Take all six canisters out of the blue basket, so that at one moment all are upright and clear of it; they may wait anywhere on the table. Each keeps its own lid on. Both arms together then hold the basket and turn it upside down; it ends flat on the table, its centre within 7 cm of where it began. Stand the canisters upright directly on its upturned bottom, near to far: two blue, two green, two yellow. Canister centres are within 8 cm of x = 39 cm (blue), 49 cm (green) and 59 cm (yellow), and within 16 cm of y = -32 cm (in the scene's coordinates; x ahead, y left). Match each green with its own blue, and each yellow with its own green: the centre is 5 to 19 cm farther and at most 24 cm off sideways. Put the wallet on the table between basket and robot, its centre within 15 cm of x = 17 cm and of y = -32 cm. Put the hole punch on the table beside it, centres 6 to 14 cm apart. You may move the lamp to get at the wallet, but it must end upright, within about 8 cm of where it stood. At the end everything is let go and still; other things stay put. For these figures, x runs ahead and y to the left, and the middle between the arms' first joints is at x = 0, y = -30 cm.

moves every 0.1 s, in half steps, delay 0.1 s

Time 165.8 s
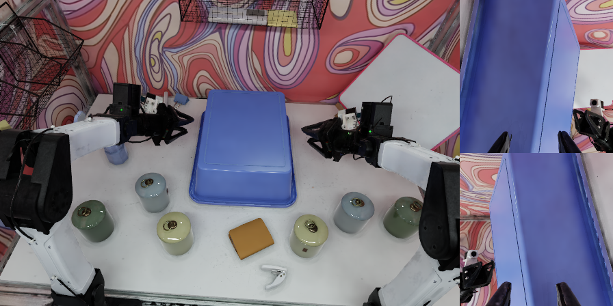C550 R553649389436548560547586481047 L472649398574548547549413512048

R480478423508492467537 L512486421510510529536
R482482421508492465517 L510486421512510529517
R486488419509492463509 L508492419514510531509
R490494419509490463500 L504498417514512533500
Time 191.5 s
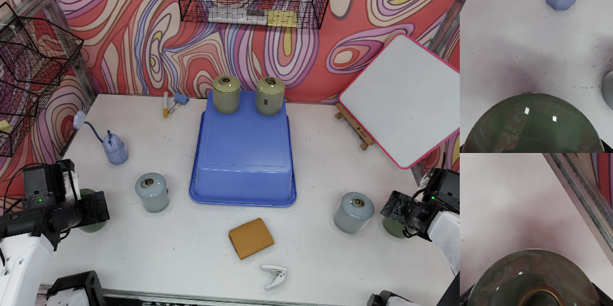C550 R615671342530582549585500448081 L413659339486581557597500524079

L500426500
R500454498 L504414502
R500408498 L510400501
R500380500 L523404510498504498490
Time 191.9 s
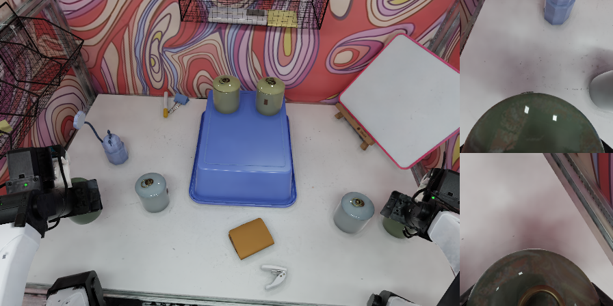C550 R614670341529583548585500448081 L413647339486581557597500523079

R505364508506500498490 L530420520
R502376504 L534452520500504498490
R498420496 L523476508
R484428501500494500490 L523474518502498500490
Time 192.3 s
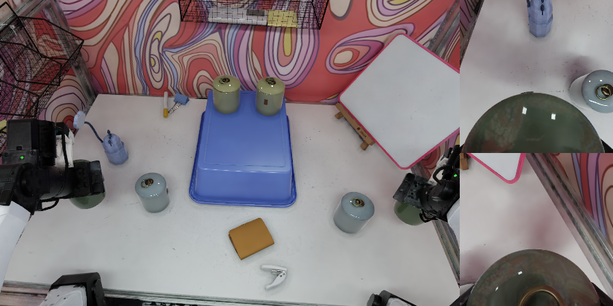C550 R615652343530582549585500448081 L419636343491582557599500517079

R475420510502490500490 L530474528504500500490
R473410518504488498490 L535470534506502500490
R462414535508482497490 L541466543508502499490
R449434542506478498490 L546464551510502501490
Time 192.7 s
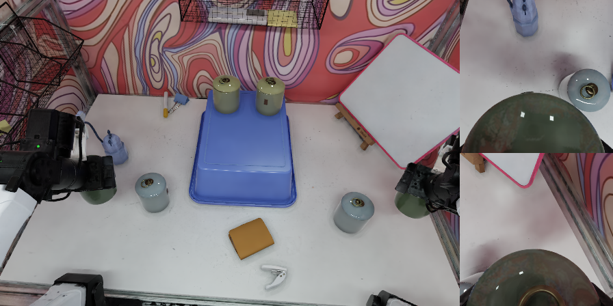C550 R611643344527583550588500453081 L425636346493584554599500512079

R435456547504474500490 L556462560512504501490
R432460551506472500490 L557460566514504499490
R434456555508474499490 L557458568516504499490
R434450559512474499490 L557458568516504499490
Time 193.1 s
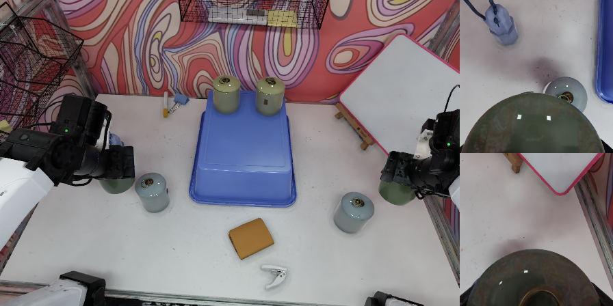C550 R600640350518584552595500468081 L435634353497584554600501505079

R434448561514474499490 L561456568516504499490
R434450561514474499490 L561456568516506497490
R434450563514472499490 L561458568516506497490
R433448565514472499490 L563458568516506497490
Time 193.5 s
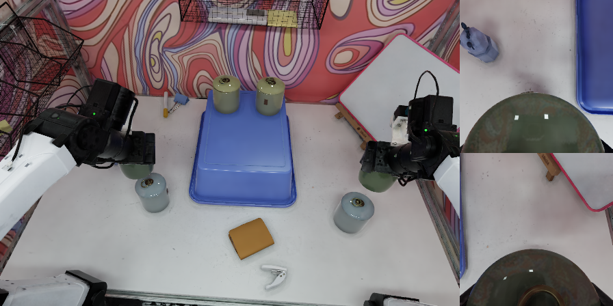C550 R589637358509584554599500483081 L445632361501583556600500498079

R431446565514470501490 L565458567514508497490
R427444565514468501490 L567458569514508497490
R424446564514468501490 L565458567514508497490
R424448562514466501490 L567460565514510497490
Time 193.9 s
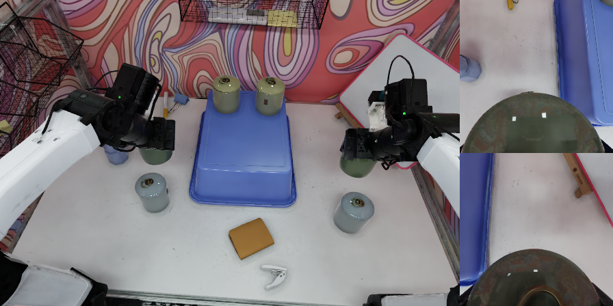C550 R578634366501583556600500499081 L456630371505582557600500491079

R424450560512466501490 L567460565514510497490
R424450560512466503490 L569460565514510497490
R422448560512466503490 L571460565514512497490
R418448558512464503490 L573462563512514499490
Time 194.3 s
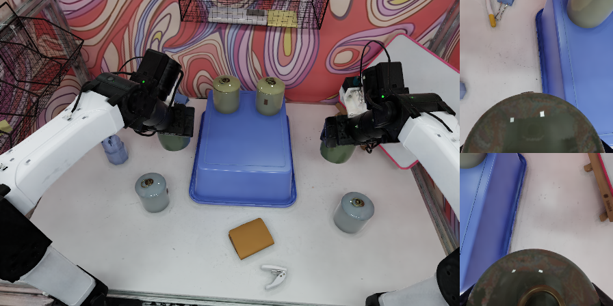C550 R566632375491582556599500515081 L467628380509581558599500486079

R418448556512464503490 L573462561512514499490
R418450556512464503490 L573464561510516497490
R418452554512464503490 L572466555508516497490
R418452554510462503490 L572470553508516499490
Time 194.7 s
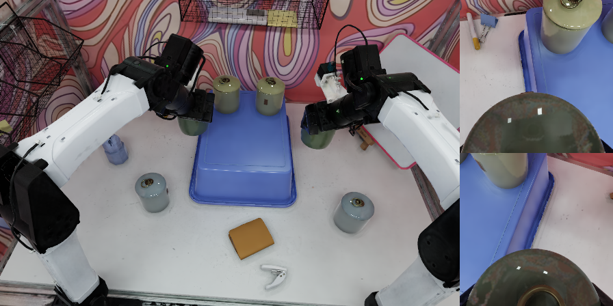C550 R554628383482582555595500531081 L478624390513579560598500479079

R418452552510462503490 L574472549506518500490
R415452550510462505490 L574474547506518500490
R415454546508462505490 L567488543500518502490
R415456542508462505490 L563504540496516502490
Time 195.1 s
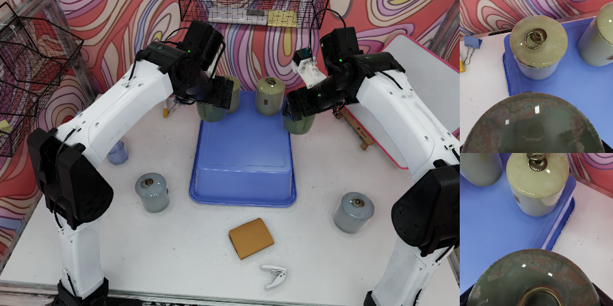C550 R544626392474581553589500545081 L488622398518577561596500472079

R419468540504462504490 L542538521486512505490
R422482534502462502490 L522566504480508507490
R445516516496472498490 L505578490482506507490
R468542498492482495490 L503570492490504505490
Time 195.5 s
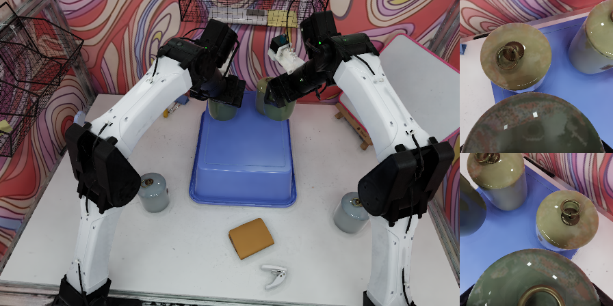C550 R531623402464580549580499560081 L496628404519581556594500467079

R487540485492488497490 L504550496
R491534493498492500490 L506506502508502495490
R492520501504494502490 L506488504510502493490
R490500505510496505490 L504492500508502495490
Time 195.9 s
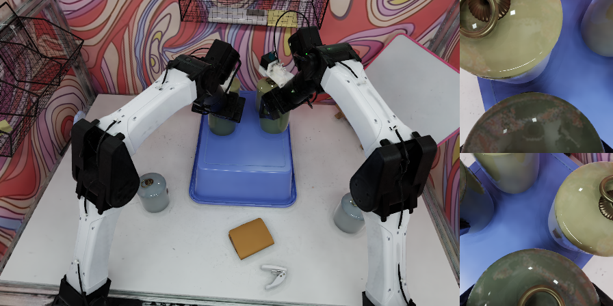C550 R529636400466586538577502564081 L495640403517584551594501467080

R489474509519496509490 L504496498506502498490
R490476507517496507490 L502498496
R490480503513496507490 L500496494
R490486503510496505490 L499496492
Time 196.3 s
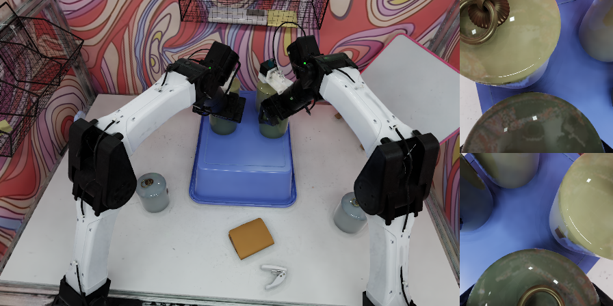C550 R529639400465585540577501564081 L496640404519582553594500467080

R492490501508496505490 L499496490
R492496499506496504490 L499496490
R492500497 L497496490
R494498496 L499496492
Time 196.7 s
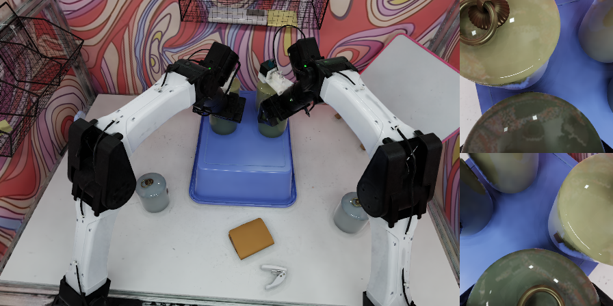C550 R529639401464583543576500565081 L496640404519582554594500467079

R496498494 L499496492
R496498494 L497496492
R495498492 L497496492
R495498492 L498496494
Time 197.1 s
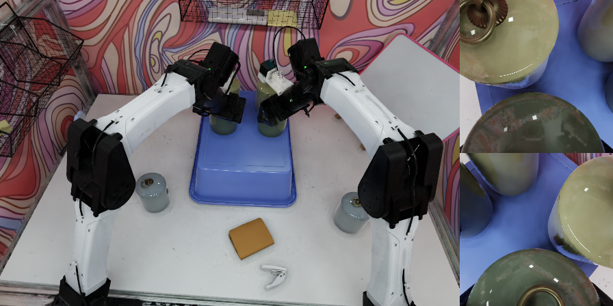C550 R528639402463582544576500565081 L496640404519582554594500466079

R495498492 L498496496
R497498492
R497498492
R497498492
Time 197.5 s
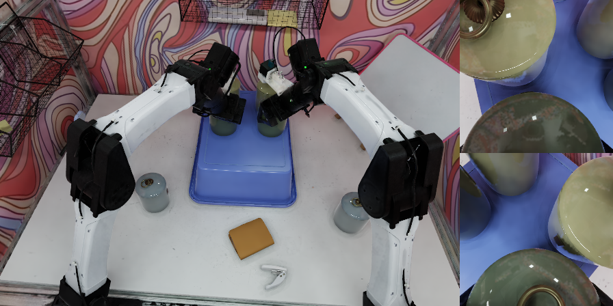C550 R528639402463582544576499565081 L496640403519582553594501466079

R497498492
R498498494
R498500494
R498500494
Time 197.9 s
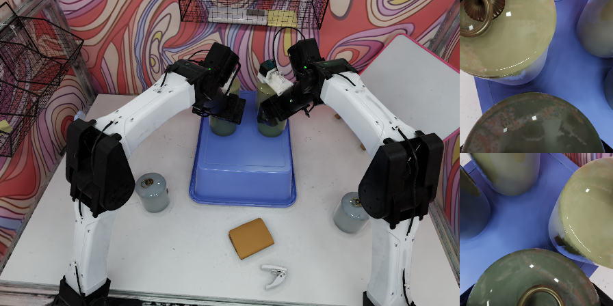C550 R528639401463582544576499565081 L496640403519583553594501466079

R498500494
R498500494
R500500496
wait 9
R500500500500502500514 L500498502500500498515
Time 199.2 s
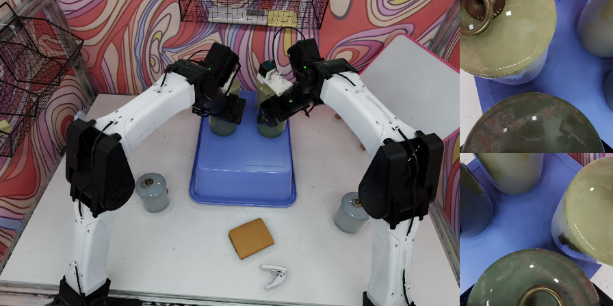C550 R528639401462582543575500566081 L496640403519583553594501466079

R500498500500502500514 L500498502500500498515
R500498500500502500511 L500498502500500498512
R500496504 L502504500
R501494508 L502512500
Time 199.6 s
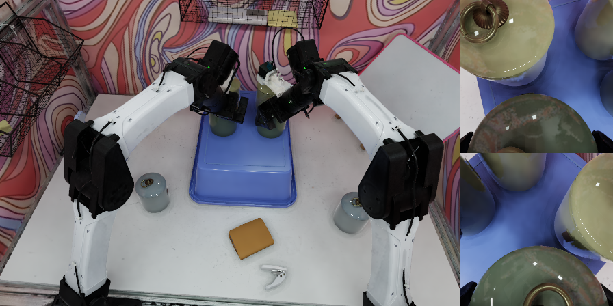C550 R528640400463583542575500566093 L496638403520582554594500466093

R503494508 L502514500
R503496508 L502514500
R500496506 L502514500
R500452506 L502468500
R502408504 L502422500500502500500
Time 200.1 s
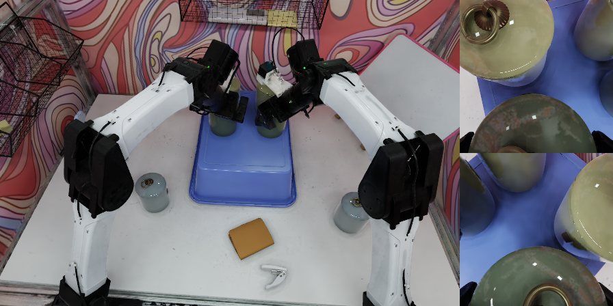C550 R528639400463583542575500566093 L496637403520582554594500465093

R508386497508504505500 L502388498514502495500
R517412485505506508500 L495396488518500497500
R535502457488512503500 L477450460510500501500
R546534447486518501500 L464460444510500503500
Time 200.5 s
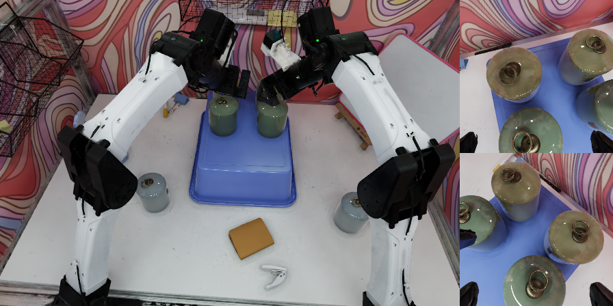C550 R527619400459576551576497565093 L497618404525574563594498466093

R558540442490524501500 L453476429508500503500
R561522455500526500500 L453480433510500499500
R560516470506528500500 L452508445506498502500
R560522472506530500500 L451536455500498504500
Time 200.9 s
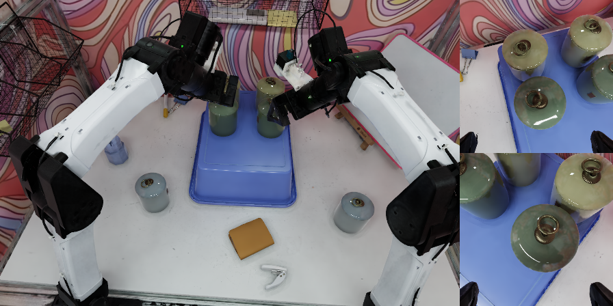C550 R535625387464580548581502558093 L489614392525572564594499465093

R562532471504530498500 L449554464496498504500
R564532469504530498500 L449558466496498504500
R564530469504530498500 L444554468496496502500
R564530467504530498500 L443548466
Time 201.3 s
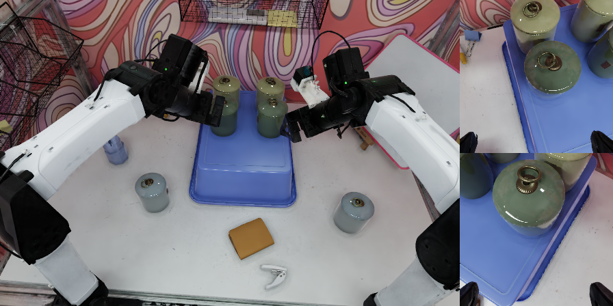C550 R544630378470580552588502548093 L481622384522575562594500466093

R564530467504530498500 L445546464498498500500
R564532465502530498500 L445550462496498502500
R566534465502530496500 L447552464
R564534463500530496500 L445558462494500502500
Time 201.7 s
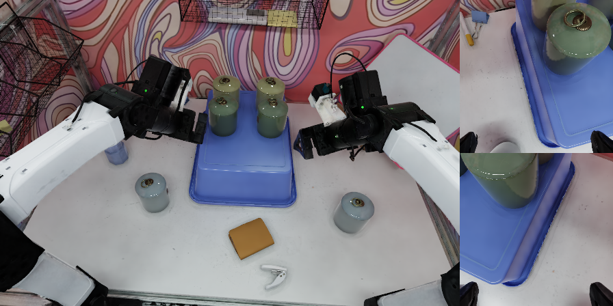C550 R552634369477580555593502536093 L472628377520576562595500469093

R565536461500530496500 L445560460492500503500
R565536459500530496500 L445558460492500503500
R565538457500530496500 L447558460494500502500
R565538457498530496500 L447560458492500503500
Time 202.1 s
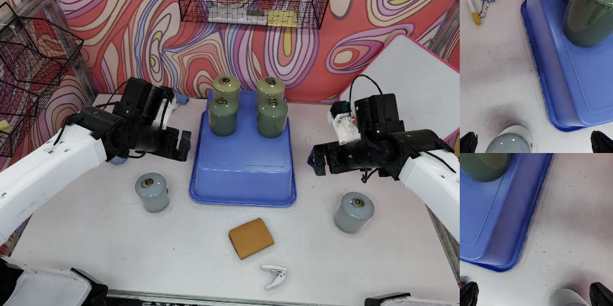C550 R561639360484580558597502524093 L462636370518578560596500471093

R565536457498530496500 L447562456492500503500
R565538457498530494500 L447562456492500503500
R548528474498522494500 L464548469494502502500
R544528477496520494500 L470542472494504502500
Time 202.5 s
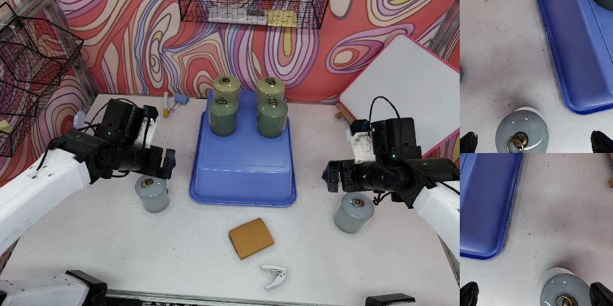C550 R569643352492580559599502511093 L453644363516580558596500473093

R543528479496518496500 L472540476494504502500
R544534471494518496500 L468548472492502503500
R535524479496514496500 L476540476492502503500
R529520484496512496500 L489528485494504500500
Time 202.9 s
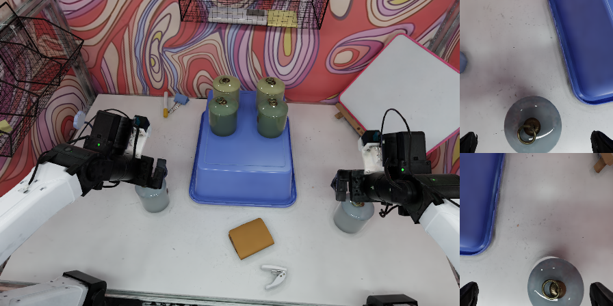C550 R574646347496580560600502504093 L448648359515581557596500473093

R527522484494512496500 L497520492
R529526482494512496500 L498520494
R527524484494512494500 L497520492
R525522486494510494500 L495520492
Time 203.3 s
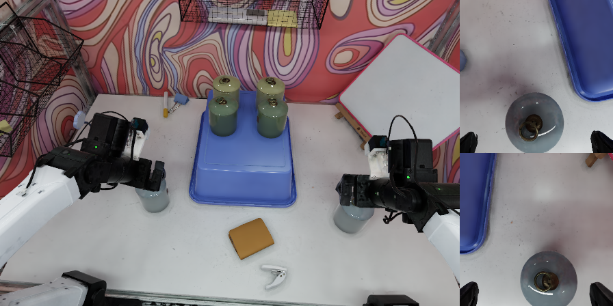C550 R577647345499580560600502500093 L448648359516581557596500472093

R523522486492510497500 L498518494
R525522486492510497500 L498510496
R523522484492510497500 L500504500
R517522487492508497500
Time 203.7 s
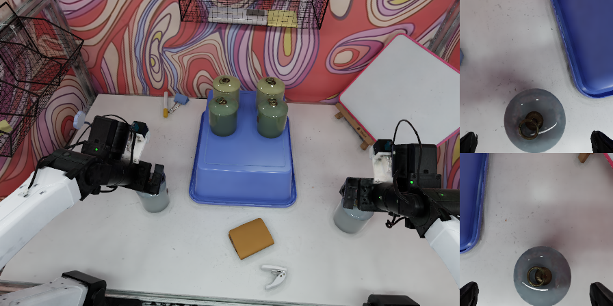C550 R579648343501580561600502497093 L447650358516582555596500472093

R513518491492506497500
R512518495492506497500
R514518495492506497500
R514518495492506497500
R512518495492504497500
